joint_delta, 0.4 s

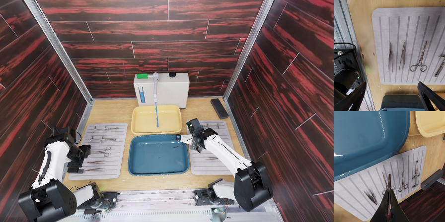R joints 21 74 50 -46 13 -56, 270 -235 112, 39 -8 -92, 89 -23 40, 5. L joints 22 67 53 -76 0 -68, 159 371 127, -1 0 -100, 100 0 -1, 94. Camera -125 -57 894, 63 -1 -77, -3 -100 0

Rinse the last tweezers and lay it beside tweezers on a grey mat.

R364415463372408316495 L500500500500500500501
